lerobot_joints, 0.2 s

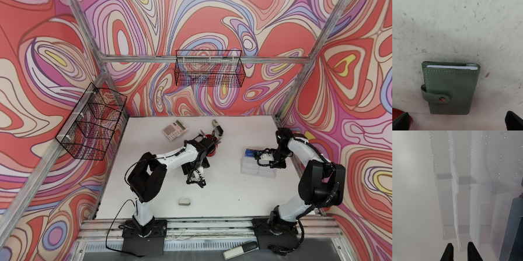R joints -10 93 67 -64 1 -89, 276 -351 91, -1 0 -100, 98 -20 -1, 15. L joints -45 107 78 -58 -10 117, 273 73 74, 15 7 -99, -33 94 2, 90. Camera -124 74 888, 63 -1 -77, -2 -100 1
{"right_j1.pos": -10.0, "right_j2.pos": 93.2, "right_j3.pos": 67.0, "right_j4.pos": -63.7, "right_j5.pos": 0.6, "right_j6.pos": -89.0, "right_grip.pos": 17, "left_j1.pos": -44.9, "left_j2.pos": 106.9, "left_j3.pos": 78.5, "left_j4.pos": -57.6, "left_j5.pos": -9.6, "left_j6.pos": 116.6, "left_grip.pos": 100}

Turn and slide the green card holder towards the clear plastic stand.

{"right_j1.pos": -10.1, "right_j2.pos": 90.3, "right_j3.pos": 69.1, "right_j4.pos": -65.9, "right_j5.pos": 0.5, "right_j6.pos": -89.0, "right_grip.pos": 18, "left_j1.pos": -44.9, "left_j2.pos": 106.9, "left_j3.pos": 78.5, "left_j4.pos": -57.6, "left_j5.pos": -9.6, "left_j6.pos": 116.6, "left_grip.pos": 100}
